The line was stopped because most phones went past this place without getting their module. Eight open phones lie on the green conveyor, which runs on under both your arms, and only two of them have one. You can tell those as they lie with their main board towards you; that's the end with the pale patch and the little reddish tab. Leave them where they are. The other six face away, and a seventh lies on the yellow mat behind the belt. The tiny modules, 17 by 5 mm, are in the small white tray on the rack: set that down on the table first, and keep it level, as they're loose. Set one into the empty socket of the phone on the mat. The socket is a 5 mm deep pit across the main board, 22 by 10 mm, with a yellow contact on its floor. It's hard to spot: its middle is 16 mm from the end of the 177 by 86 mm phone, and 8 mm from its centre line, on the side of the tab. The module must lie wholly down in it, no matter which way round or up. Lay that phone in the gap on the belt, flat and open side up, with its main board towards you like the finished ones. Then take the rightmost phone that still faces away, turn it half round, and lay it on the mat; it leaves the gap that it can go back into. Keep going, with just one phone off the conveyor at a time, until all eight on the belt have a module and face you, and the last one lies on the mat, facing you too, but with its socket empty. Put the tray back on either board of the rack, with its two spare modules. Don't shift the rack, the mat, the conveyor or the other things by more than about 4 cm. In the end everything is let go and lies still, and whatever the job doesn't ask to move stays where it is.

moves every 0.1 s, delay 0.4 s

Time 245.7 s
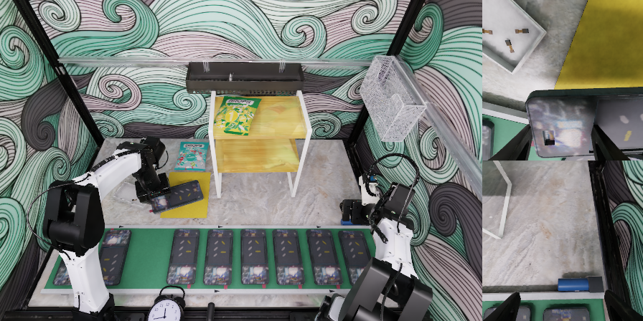C550 R588694364500572569600501499090 L427707376506600504590493543058

L516506506499441500490
L507516502499458501490
L502523503500471502490
L498526502501483502490
L497529500500490502490
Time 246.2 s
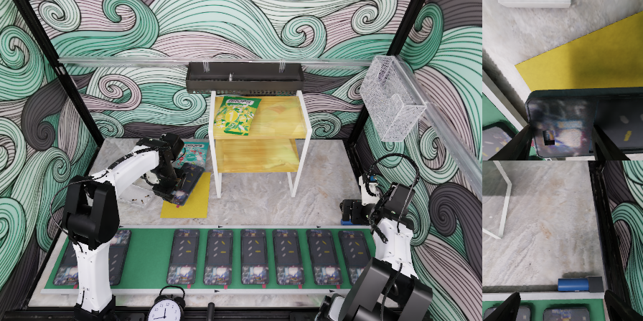C550 R588694364500572569600501499090 L439708381505600508530491595058

L496524500500494502490
L497518501501497502490
L497509501501498502490
L497503500
L496500499
